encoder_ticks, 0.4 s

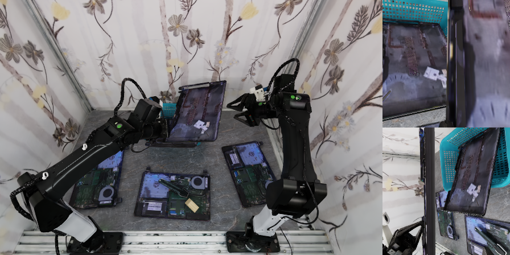R joints -9 93 110 -74 -51 28, 370 -225 377, 45 72 -53, -11 -54 -83, 60. L joints -40 90 93 -46 -6 -35, 347 30 305, 62 -38 -68, -20 -92 34, 2. Camera -131 -60 885, 64 -1 -77, 0 -100 1
1945,3111,3302,1211,1464,2367,60,1592,3075,3109,1524,1982,1647,2

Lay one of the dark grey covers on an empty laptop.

1950,3116,3313,1192,1451,2367,60,1592,3075,3109,1524,1982,1647,0
